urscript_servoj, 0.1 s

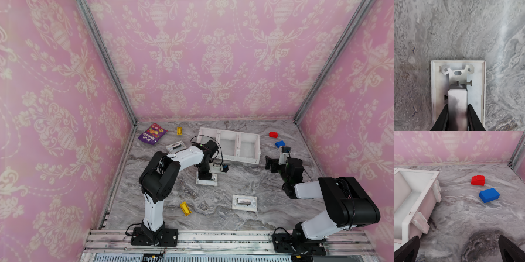R joints 3 91 20 48 2 2, 383 -288 91, 92 2 -39, 2 -100 -1, 93. L joints -35 109 73 -48 8 53, 285 78 42, 0 -17 -99, -100 -3 0, 21. Camera -134 88 897, 65 5 -76, 5 -100 -3
servoj([0.0606, 1.5798, 0.3506, 0.8413, 0.0391, 0.0332]) # right
rq_move(0) # right
servoj([-0.6086, 1.9092, 1.2789, -0.8348, 0.1427, 0.9284]) # left
rq_move(198) # left

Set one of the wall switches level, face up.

servoj([-0.6082, 1.8989, 1.2945, -0.8654, 0.1427, 0.9291]) # left
rq_move(255) # left
